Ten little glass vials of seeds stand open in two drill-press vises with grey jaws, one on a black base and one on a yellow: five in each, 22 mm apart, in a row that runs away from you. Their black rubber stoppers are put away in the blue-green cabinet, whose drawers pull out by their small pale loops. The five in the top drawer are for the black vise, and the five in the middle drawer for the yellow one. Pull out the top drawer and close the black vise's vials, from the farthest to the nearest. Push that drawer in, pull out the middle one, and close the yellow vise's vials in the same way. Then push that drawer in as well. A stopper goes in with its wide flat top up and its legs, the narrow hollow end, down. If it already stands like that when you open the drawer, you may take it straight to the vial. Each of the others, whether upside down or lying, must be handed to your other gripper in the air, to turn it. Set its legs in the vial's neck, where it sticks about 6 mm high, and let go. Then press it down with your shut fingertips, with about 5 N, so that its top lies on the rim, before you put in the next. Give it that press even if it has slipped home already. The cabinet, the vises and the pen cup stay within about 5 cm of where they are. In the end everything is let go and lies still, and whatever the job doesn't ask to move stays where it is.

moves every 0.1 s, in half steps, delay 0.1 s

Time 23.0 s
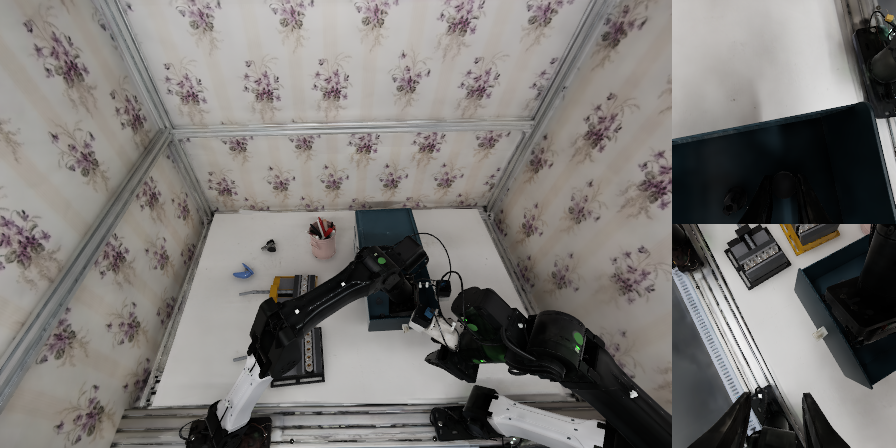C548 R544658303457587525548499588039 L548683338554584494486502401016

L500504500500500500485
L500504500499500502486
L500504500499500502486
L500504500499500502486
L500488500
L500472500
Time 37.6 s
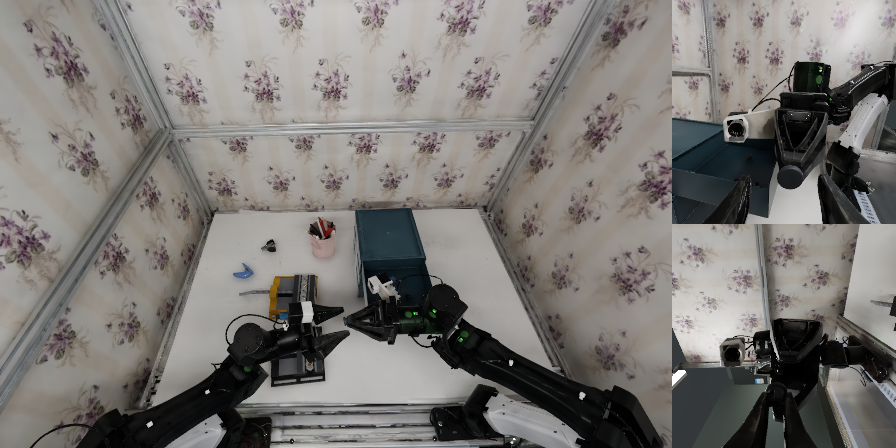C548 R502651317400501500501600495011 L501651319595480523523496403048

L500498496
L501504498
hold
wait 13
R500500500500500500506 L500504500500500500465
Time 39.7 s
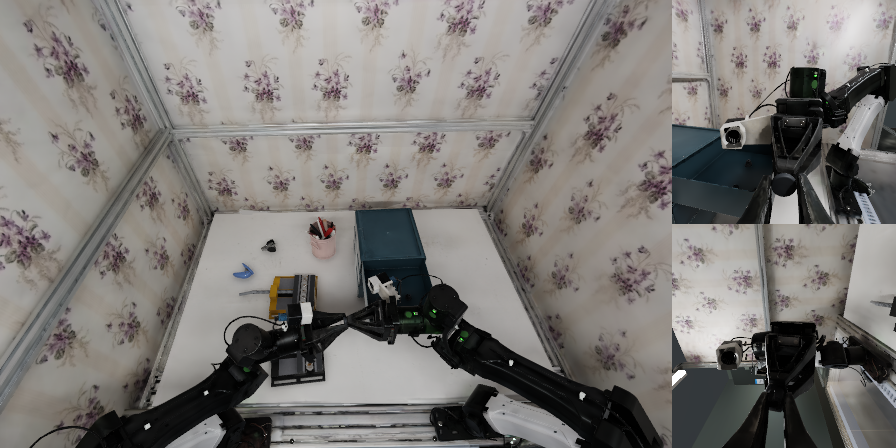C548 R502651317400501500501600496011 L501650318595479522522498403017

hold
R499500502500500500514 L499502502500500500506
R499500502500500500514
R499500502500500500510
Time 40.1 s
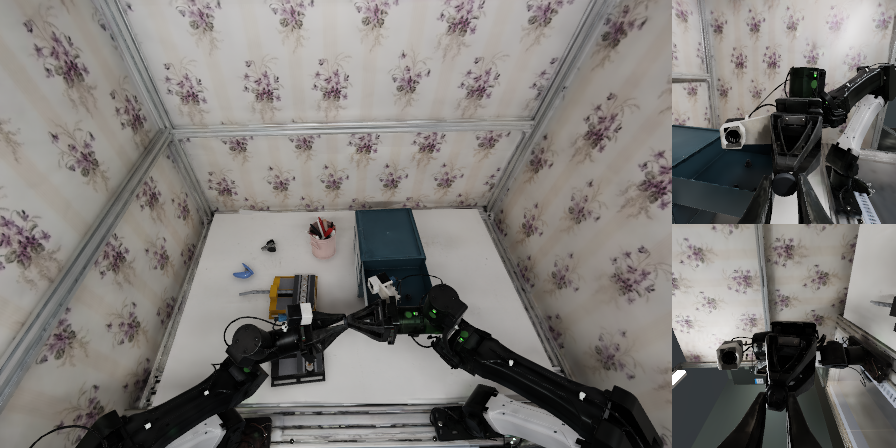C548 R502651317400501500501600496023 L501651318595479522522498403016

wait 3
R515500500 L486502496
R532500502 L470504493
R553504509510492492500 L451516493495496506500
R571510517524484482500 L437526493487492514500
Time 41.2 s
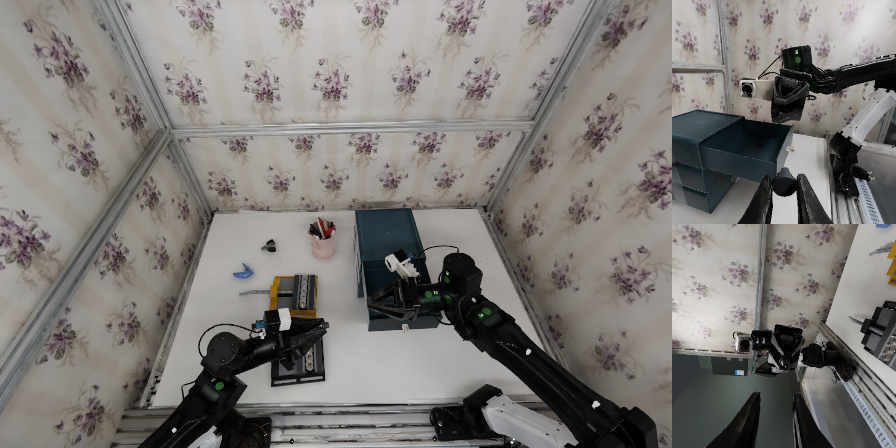C548 R514646327401515494513597521024 L489653317594494534534492406015

R544558485526458463500 L461630541420448588486
R549552485528458462500 L455636536420444593486
R561546493543450454500 L446638532421444596486
R571544500556442445500 L436630530422440596490
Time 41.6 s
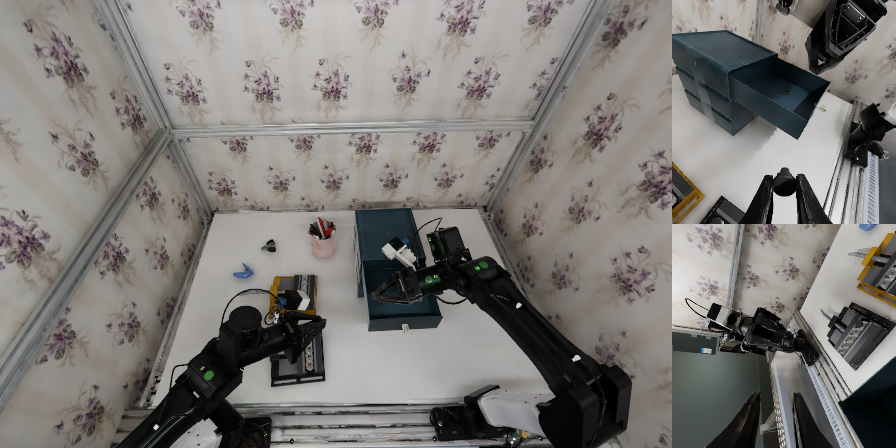C548 R518650331407533484524588541024 L487668325576545547560478423015

R581546506580438436500 L428618526428440594490
R589550508598434431500 L428608522431440592490
R594552506596432425500 L426612517436442585490
R594554510586438423500 L427610510442446579490
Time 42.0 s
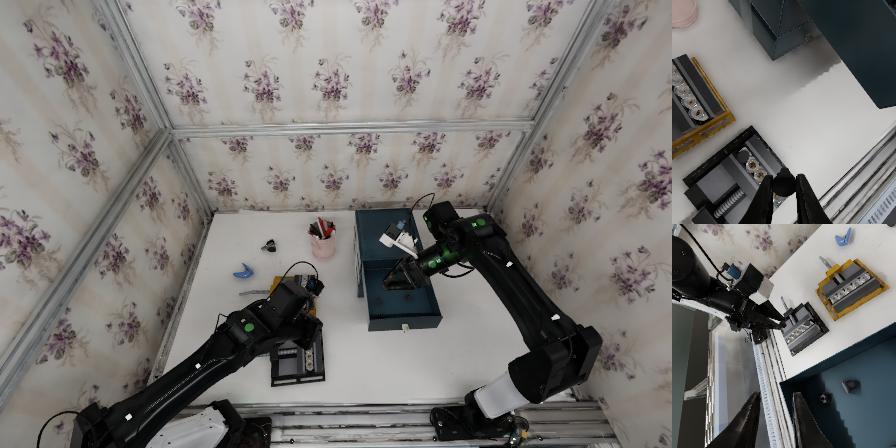C548 R526652339425565489528546584024 L481687331534587535586487450015

R594558526571442418500 L438600500461460557490
R592566536559444415500 L453588492477476536490
R589588537545448417500 L466556489492486518490
R587604536532452420500 L477540494498492510490
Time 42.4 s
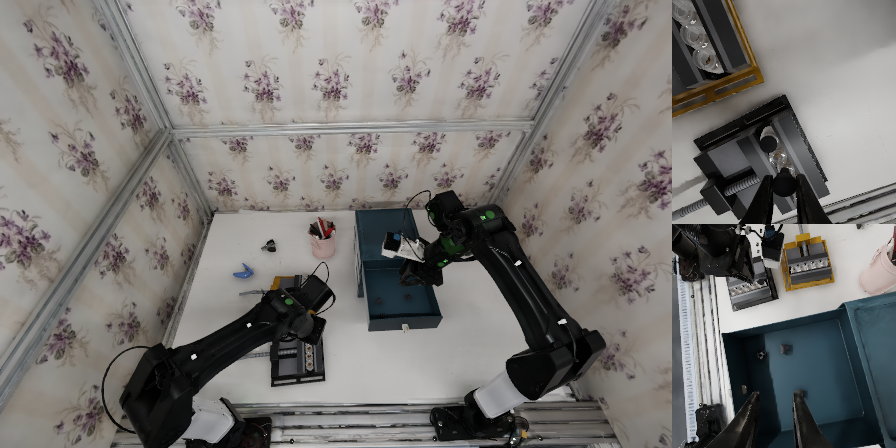C548 R537657346455589506513500599024 L475703330509597522593500464015

R567616518516466441500 L487522500501494507490
R545618503504478462500 L490512502501496507490
R528596493498488479500 L489506499499496506490
R516560490500494491500 L488506497498496508490
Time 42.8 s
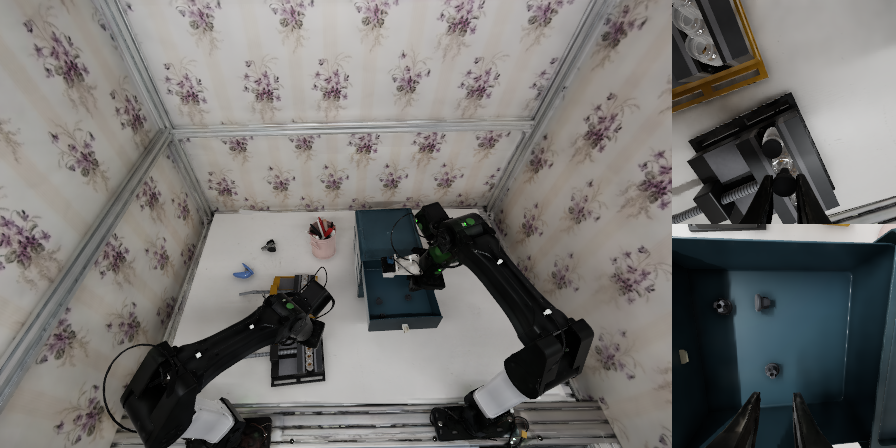C548 R545675349476597507498493600025 L475705331509597523594500465015

R509524491 L486506496497496507490
R509512486 L485506495497496507490
R509510480495498496500 L487504494497498507490
R512514475492500494500 L488504492497498505490
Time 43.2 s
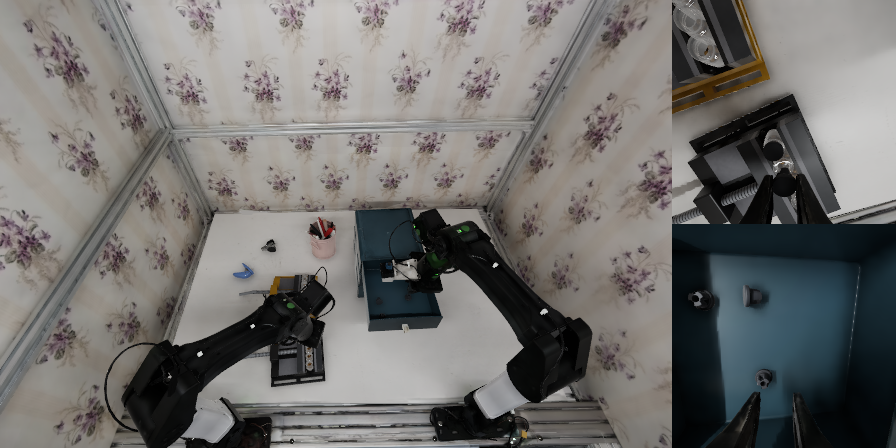C548 R544676351475596511497487599025 L474705331507597523594501466015

R513516473489500495500 L492502494
R512516470489500495500 L494502495
R510512474491500496500 L497502497
R507506479493500497500
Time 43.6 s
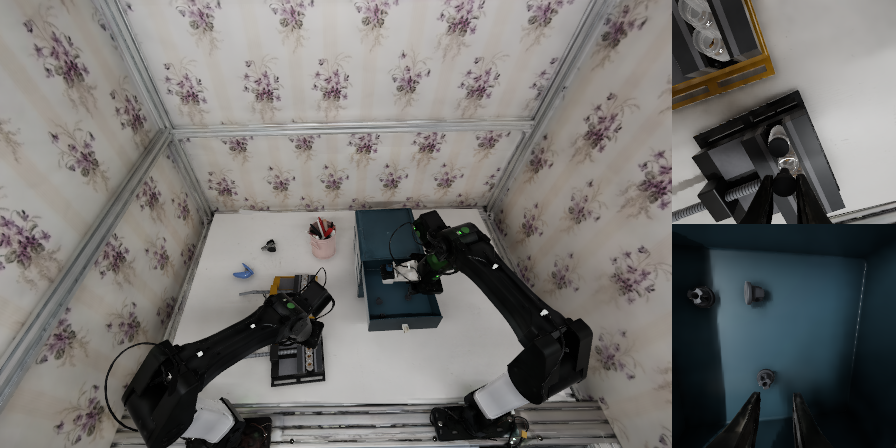C548 R545678350476597510497489599025 L473705331505597523594503467015

R504502486495500497500
R502502492
R500502496
hold
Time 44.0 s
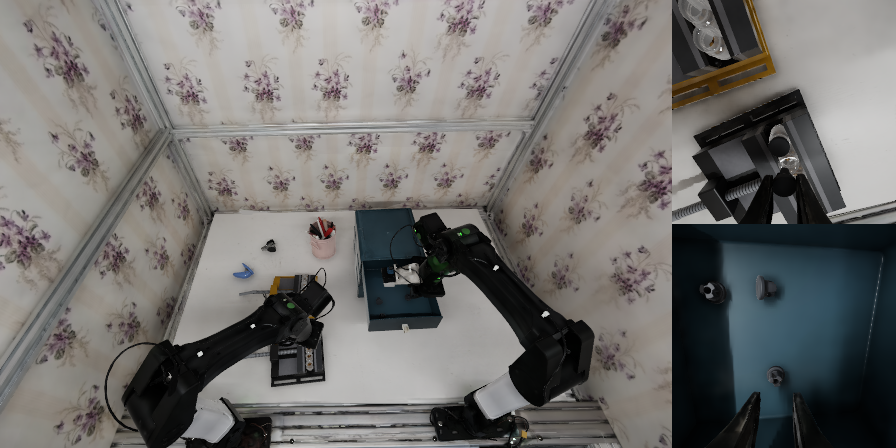C548 R546678348477597508497491600025 L473705331505597522594503467015

hold
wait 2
R498510499496498498500 L503502497499502502508
R495518497491498496500 L507506494497504501500
R496526500489498495500 L505510494497504503500
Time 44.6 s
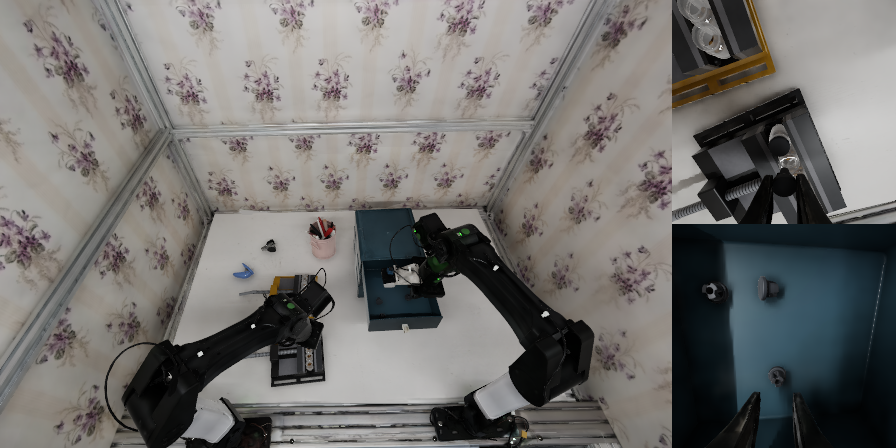C548 R546678348477597507496491600025 L473706330505597522594503466016

R497532503487498494500 L504512495496504505500
R497532505487500494500 L502514496496502505500
R497528505488500497500 L502514496496502505500
R498522504490500498500 L499514497496502505500
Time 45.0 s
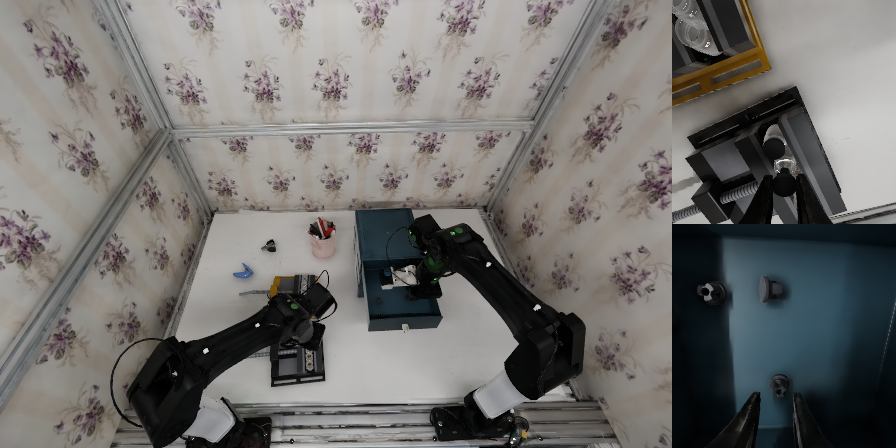C548 R545682348479598503495496600025 L474708330504598521594504465016

R498518504492500498500 L497516497493500506500
R499514502494500499500 L497516497493500506500
R499512502 L498516495493500506500
R499510502 L496512494496500505500
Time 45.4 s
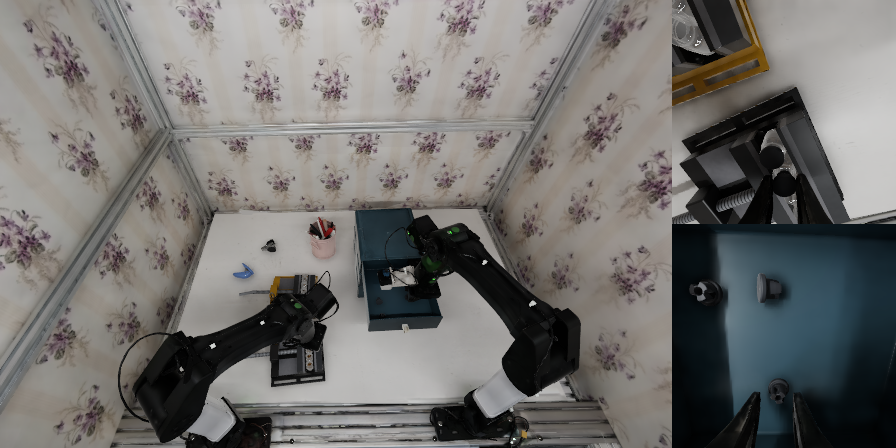C548 R545682348480598502495497600025 L474710330502598519594504465016

R499510502 L496510494496500505500
R499510502 L496510494496502505500
R499510502 L496510494496502505500
R499506502 L496510494496502505500
L496510494496502505500
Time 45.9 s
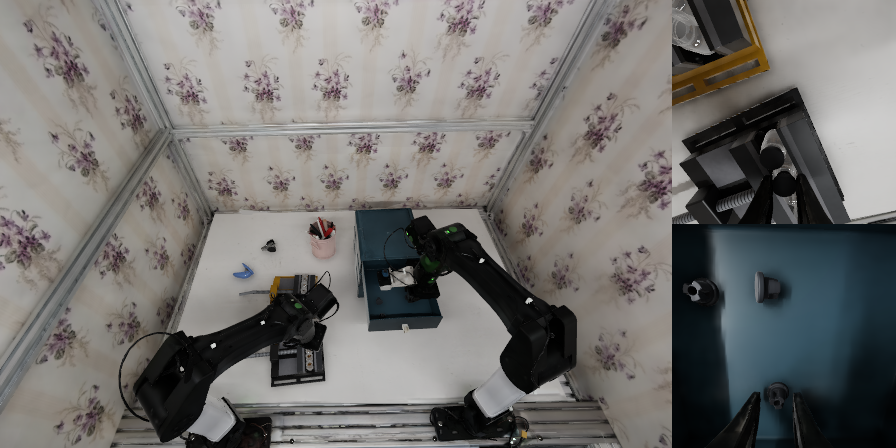C548 R545684348480598499495500600025 L474710330502598520594505465016

L496510494494502504500
L496510494494500504500
R498498499500500500484 L499506497497500501515
R498498499500500500484 L500502500500500500515
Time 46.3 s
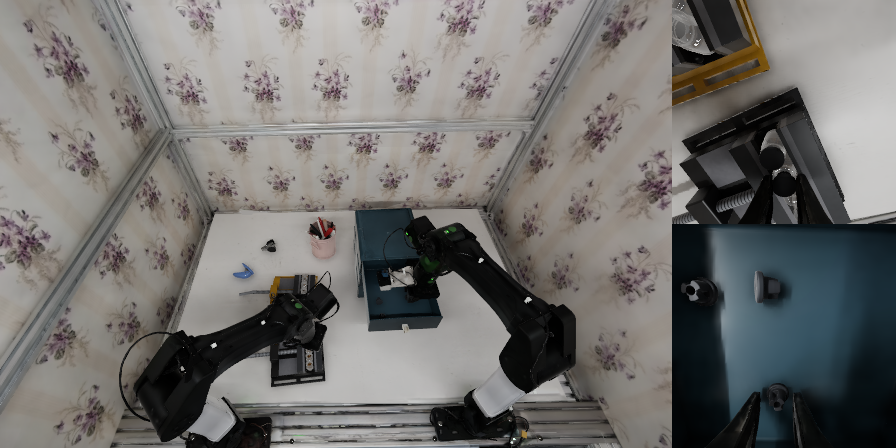C548 R545684348481598499495500600017 L474710330502598519594505465021

R498498499500500500483 L502498501501500498509
R499498502500500500489 L503490503
R499482502500500500490 L506470507509500491500
R499468502502500501490 L509450509516500485500
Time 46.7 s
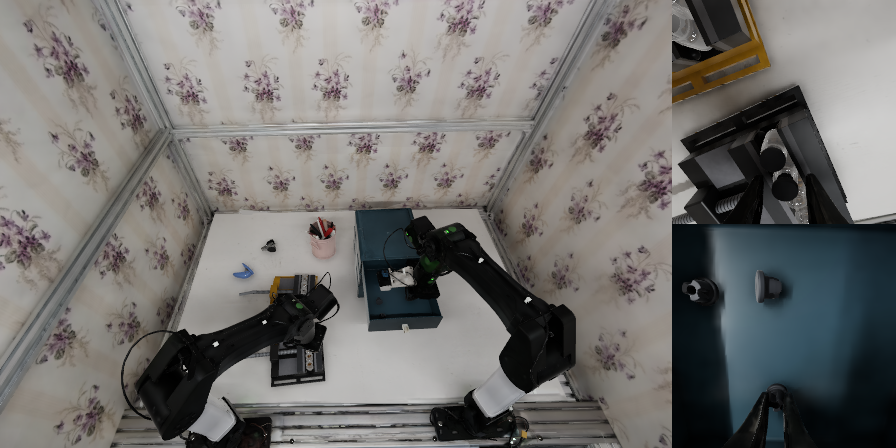C548 R545684348481598498495501600011 L474710330501598519594505465030

R499436502502500501490 L510448511516500483500
R500414500 L512452512516500483500
R483392484501510516490 L507474508509500491470
R470384464498520532490 L506488507505500494470
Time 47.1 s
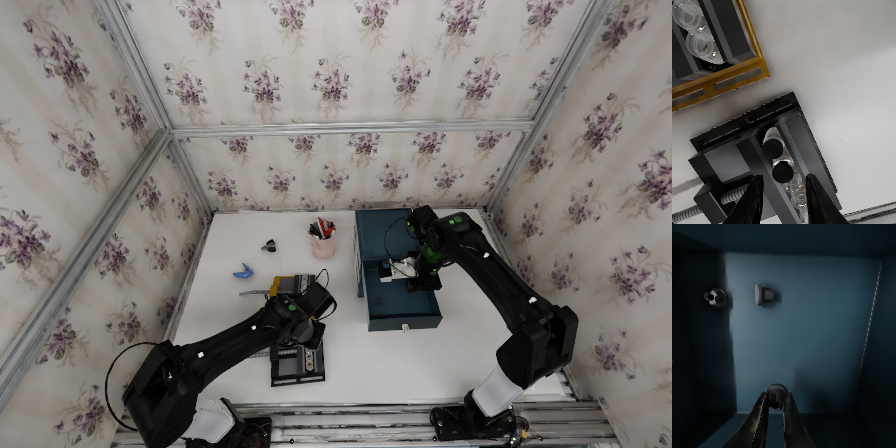C548 R544671350478597503495496600011 L475705331506597524594502465012

R451406440477534549490 L504498506502500496489
R434420428463542562490 L505506504500500500500
R422438425441548565490 L503516503497500503500
R418450429425552567490 L503524503493500506500
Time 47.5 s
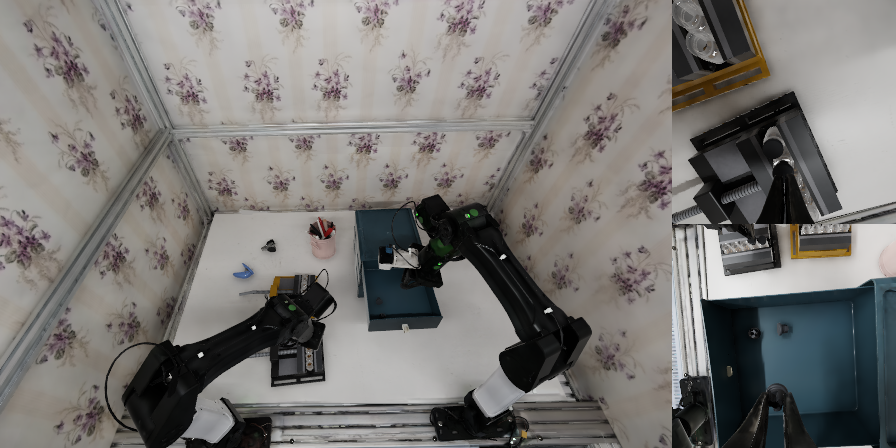C548 R535660342455589495511510599011 L474706330505597523594503465000

R417462431402556560490 L501524503493500506500
R418466434387560554490 L501522503496500505500
R418462438391560555490 L493530490490500507500
R418464444397562556490 L484534477485500509500
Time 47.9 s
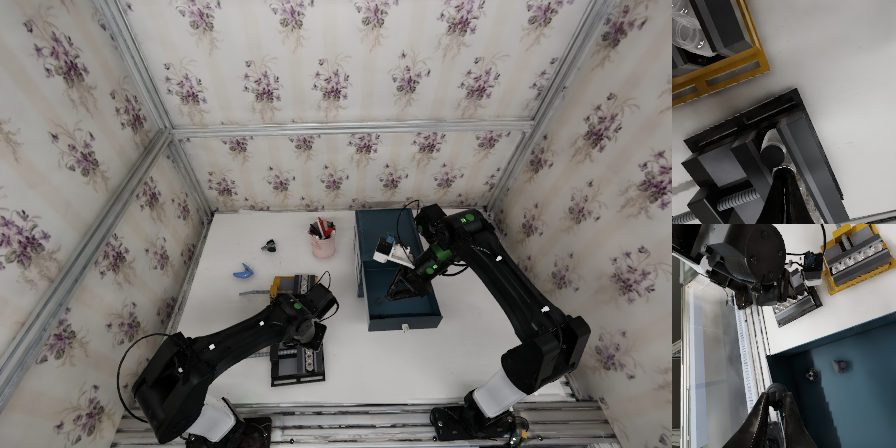C548 R524659332430566472528561574011 L474709330502598520594505465000

R424458454420556554490 L484534477488500508500
R428442465442550555490 L486532478488500508500
R437434480459542551490 L486532478488500508500
R442442491466536546490 L486532478488500508500
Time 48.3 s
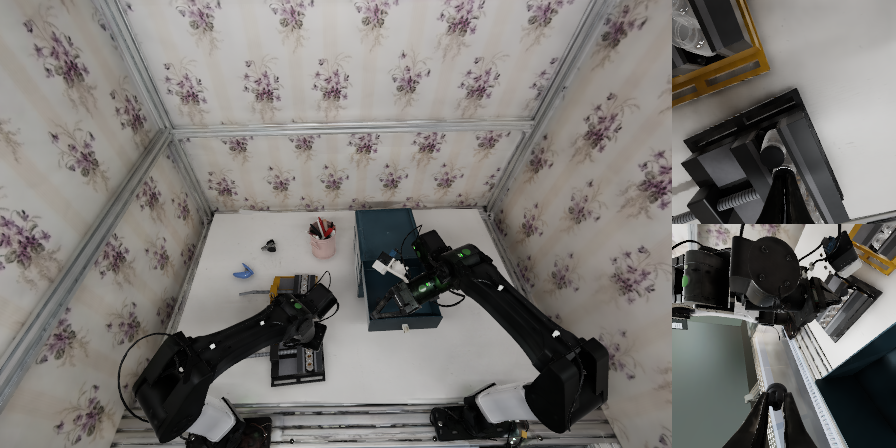C548 R516659322411539475529589535011 L474709330502598520594505465000

R443442500469534543490 L486532478488500508500
R443442500469534543490 L486532478488500508500
R443440496469538543490 L486532478488500508500
R442436491470542546490 L486532478488500508500
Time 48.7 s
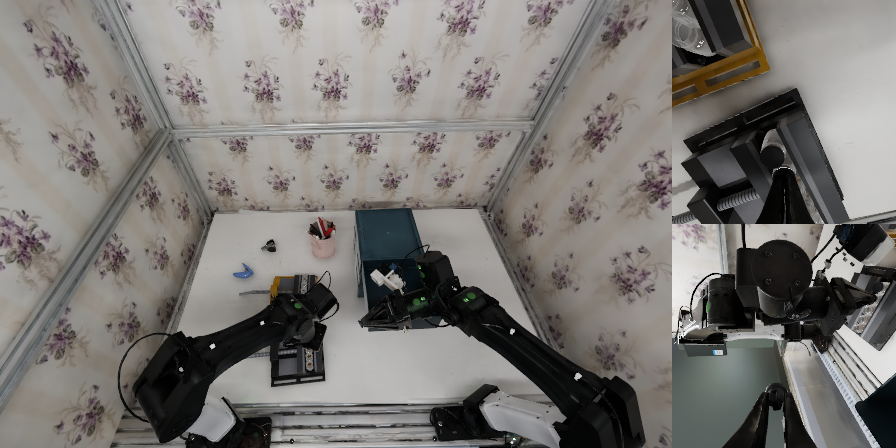C548 R509660318405523481521597511011 L474709330502598520594505465000

R449430496475542544490 L486532478488500508500
R460424506483542543490 L486532478488500508500
R477422522494534537490 L486532478488500508500
R490430526504528530490 L486532478488500508500
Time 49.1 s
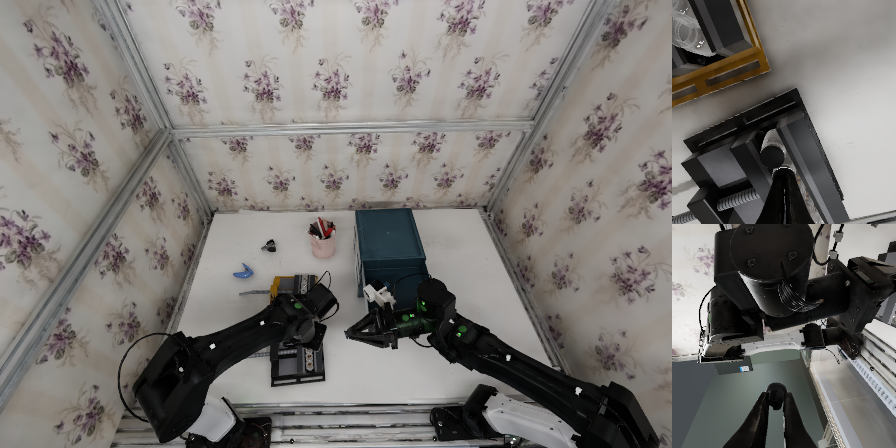C548 R501658313401511491512599493011 L474709330502598520594505465000

R500442524509520524490 L486532478488500508500
R502454514510514518490 L486532478488500508500
R503462508510510516490 L486532478488500508500
R504466506511510514490 L486532478488500508500
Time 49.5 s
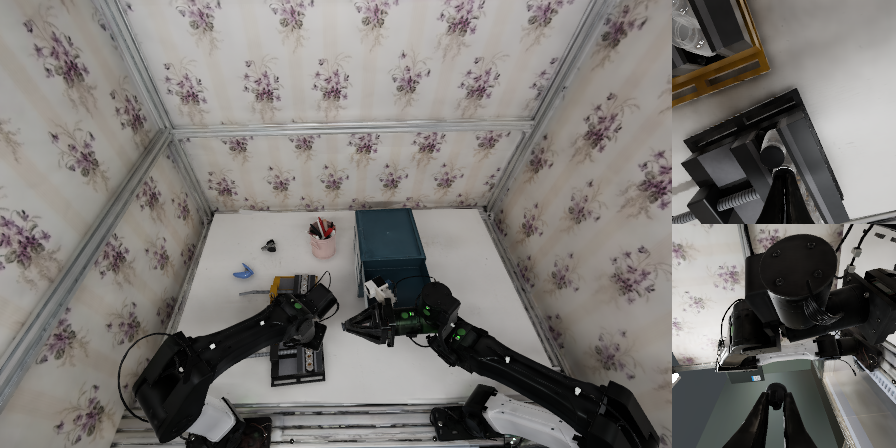C548 R501655316400506497507599490011 L474709330502598520594505465000

R503470503512508512490 L486532478488500508500
R501476503511504509490 L486532478488500508500
R501484503508502506490 L486532478488500508500
R499494502 L486532478488500508500
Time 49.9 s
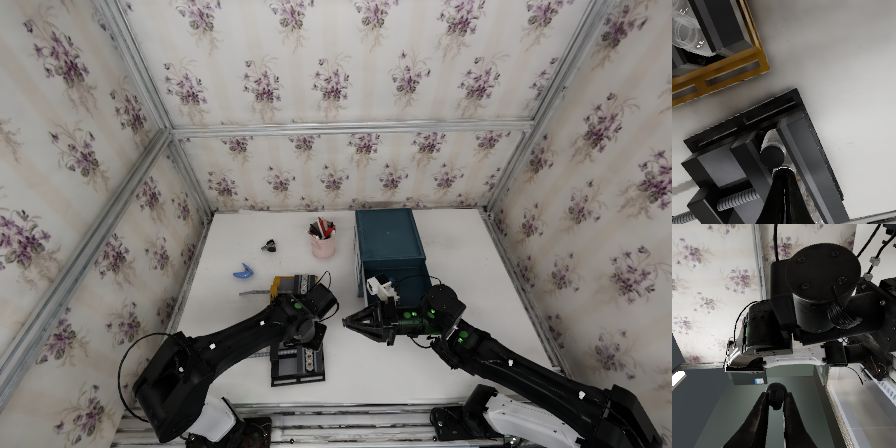C548 R501651316400501500501600495011 L474709330502598520594505465000

L486532478488500508500
L486532478488500508500
R500504500 L486532478488500508500
R500504500 L486532478488500508500
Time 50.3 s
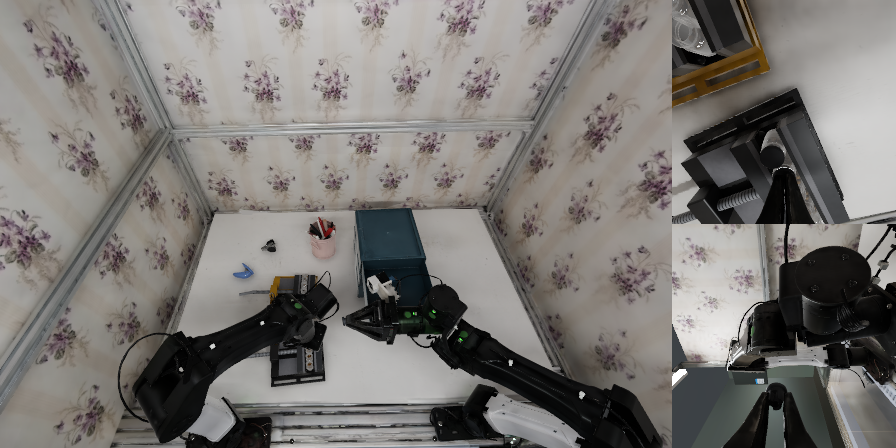C548 R501650316400500500500600496011 L474709330502598520594505465000

R500504500 L486532478488500508500
R500504500 L486532478488500508500
R500504500 L486532478488500508500
R500504500 L486532478488500508500
R500504500 L486532478488500508500
R500504500 L486532478488500508500
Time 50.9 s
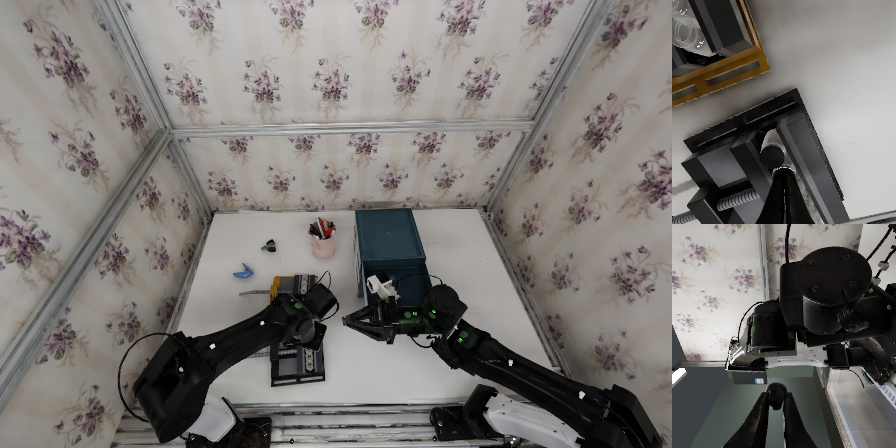C548 R501650316400501500501600497011 L474709330502598520594505465000

R501504498 L486532478488500508500
R499504497 L486532478488500508500
R499504497 L486532478488500508500
L486532478488500508500
L486532478488500508500
L486532478488500508500
L486532478488500508500
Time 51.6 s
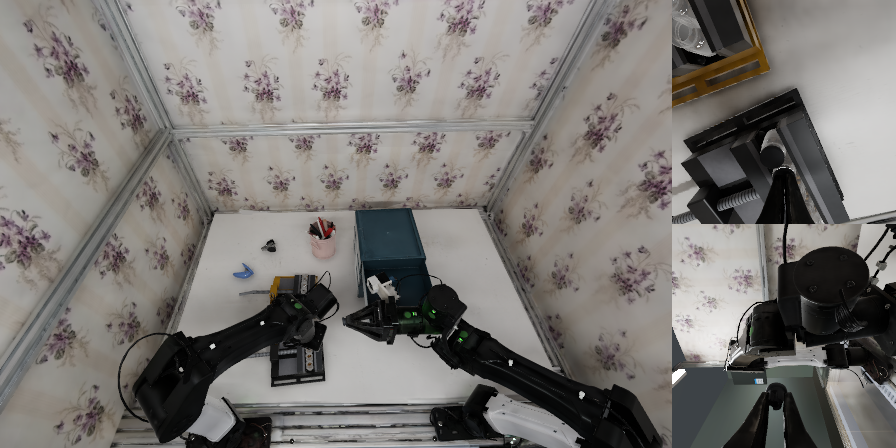C548 R501651316400501500501600496011 L474709330502598520594505465000

L489518482489500506500
L491504487491500505500
L494470493495500502500
L500438500501500498500
L506396492514508484514
L512362488528516467508
L517354477545530446509
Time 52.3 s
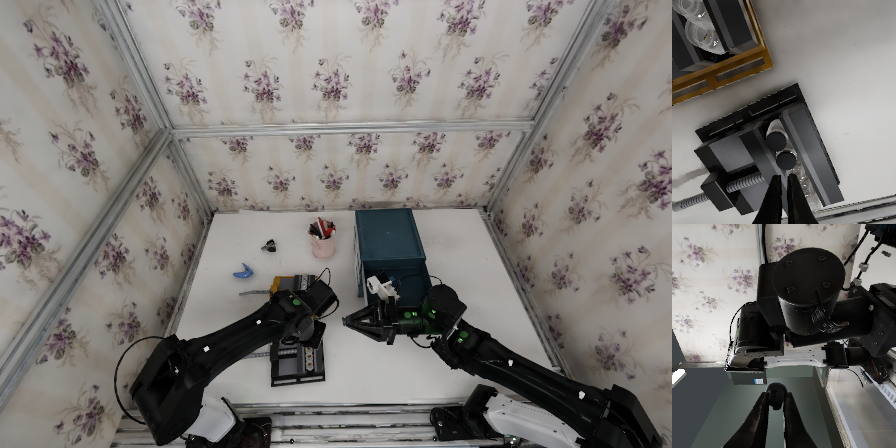C548 R501651316400501500501600496011 L474700329506597523593503464011

L524366471555542433500
L530396468559550428515
L540410475563554426512
L551404484567556421513
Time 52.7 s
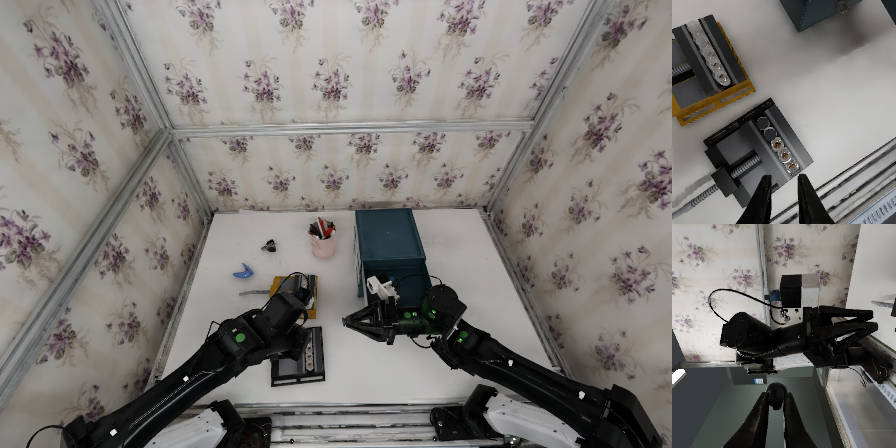C548 R501651316400501500501600496011 L474685322541580543583486446024

L555390490573558417507
L559376487580560413515
L560366479582562412512
L564356472584562413513
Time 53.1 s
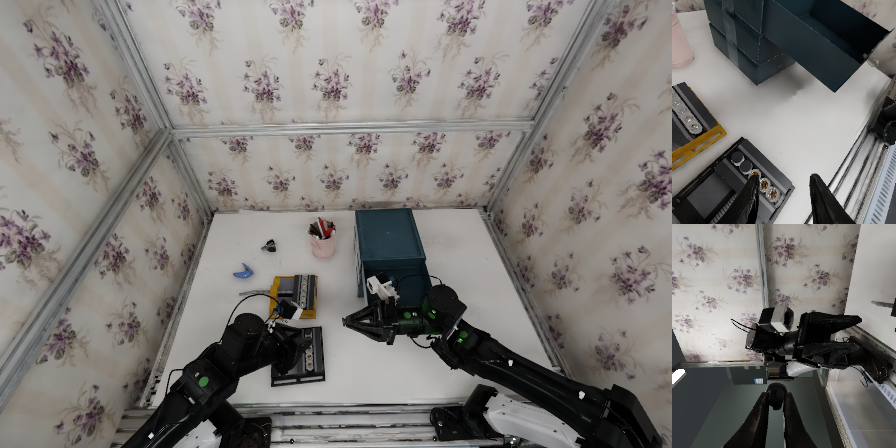C548 R501651316400501500501600496011 L478677321575544550563476426041

L562348465588562415507
L559344463583554421500
L552344464577546428500
L557356471564536442500
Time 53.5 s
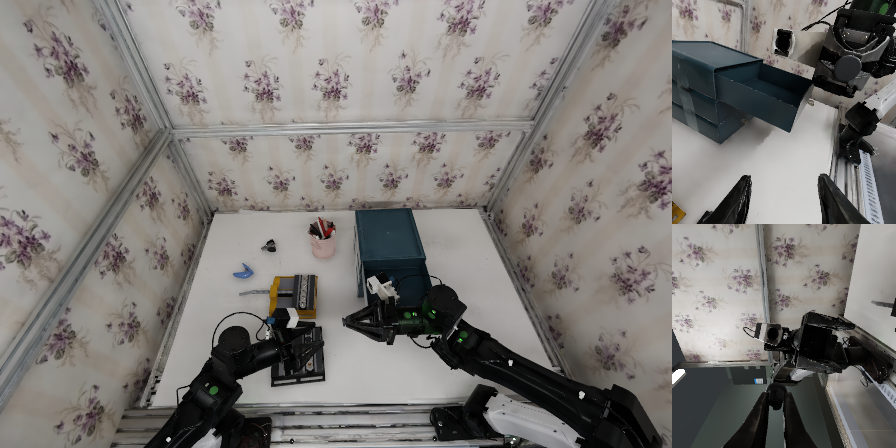C548 R501651316400501500501600496011 L487667320592506538538481409048

L566368477555526453500
L560384479545518464500
L548392491538506469500
L526394501535498472500
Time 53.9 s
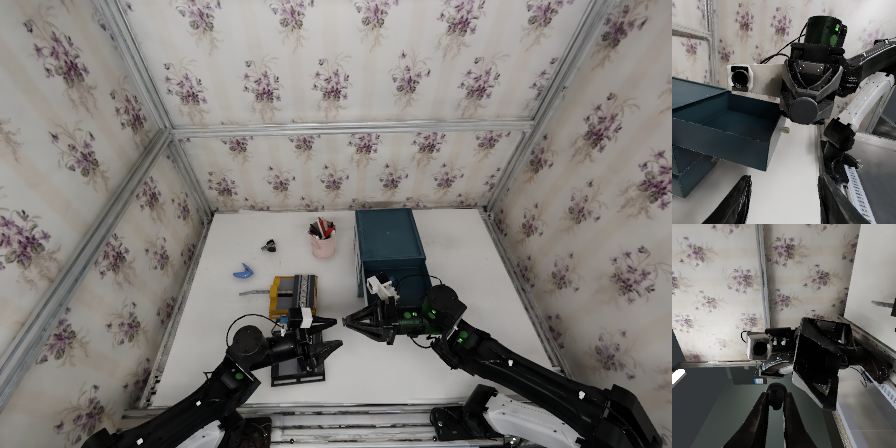C548 R501651316400501500501600496011 L499663318597493525524487404048

L514402502531496475500
L502422501526496481500
L499436497523498484500
L498440495522500486500
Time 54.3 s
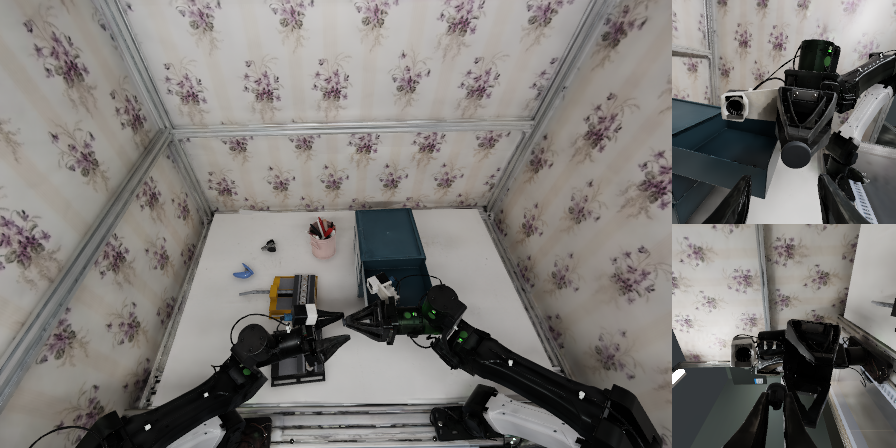C548 R501651316400501500501600496011 L501658319596488526525490404048

L496442494522500486500
L496444494522500486500
L497444492519500487500
L498450495518500489500
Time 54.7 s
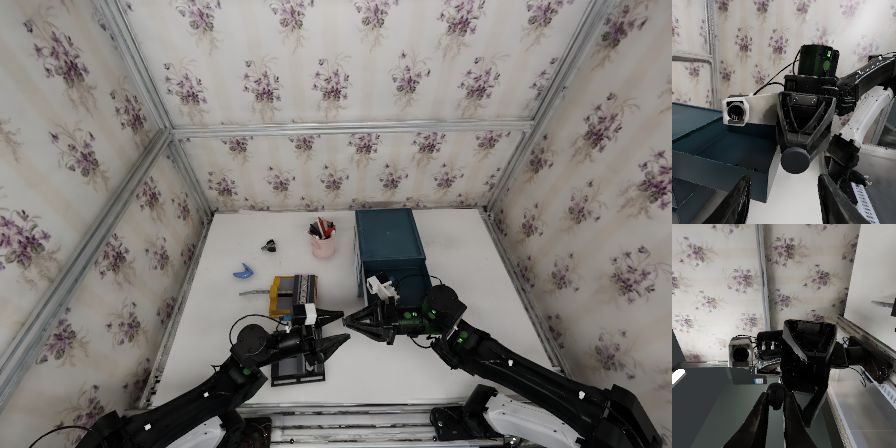C548 R501651316400501500501600496011 L501655319595485526525493403048

L498464495512500492500
L497482497507500494500
L499496497
hold
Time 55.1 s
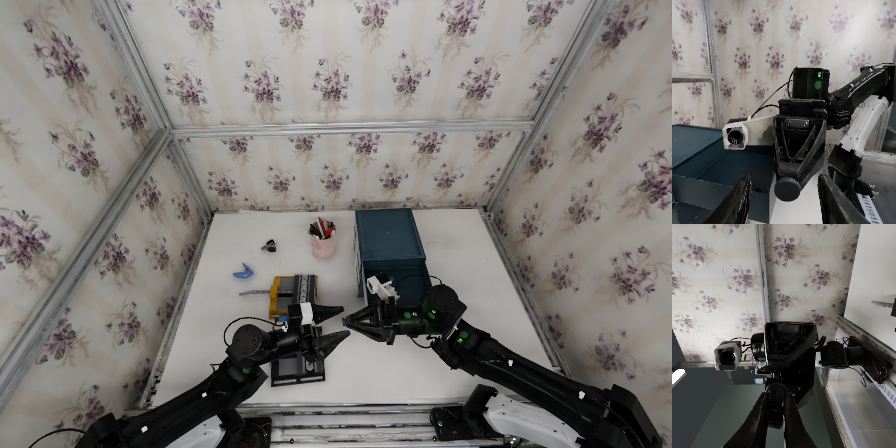C548 R501651316400501500501600496011 L501649318595479524525498403048

L500508500
L500508500
L500508500
L499508502
L500508500
L500508500
L500508500
L500508500
L500508500
L500508500
L500508500
L500504500
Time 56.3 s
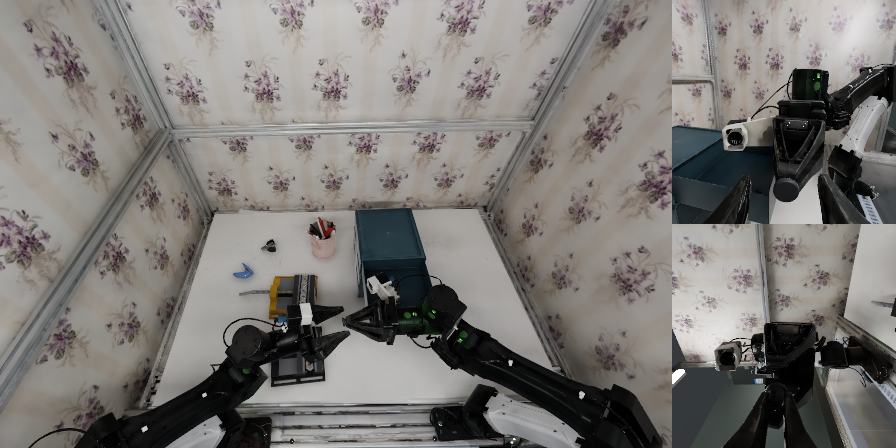C548 R501651316400501500501600496011 L501650318595479524525498403048

hold
hold
hold
R502500501500500500506 L500500500499500502465
R500500500 L500500500500500500465
